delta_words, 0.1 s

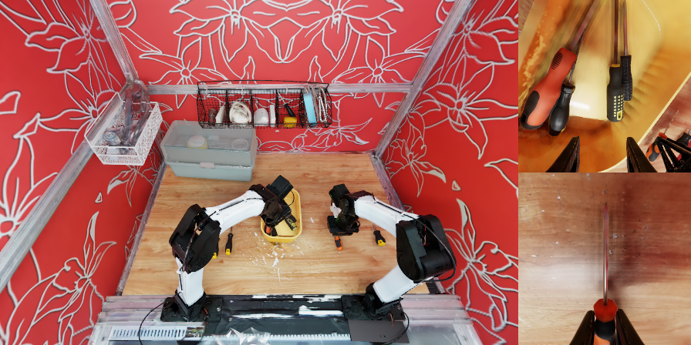R 311 855 403, 0 100 2, 100 0 1, 17. L 83 798 440, 33 93 19, 81 -38 46, 42. Camera 892, 0 76 65, 100 0 0

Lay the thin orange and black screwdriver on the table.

R right 4 down 11 near 3 tipaway 0 close 17 L right 12 down 5 away 5 tipaway 2 tipright 1 close 1
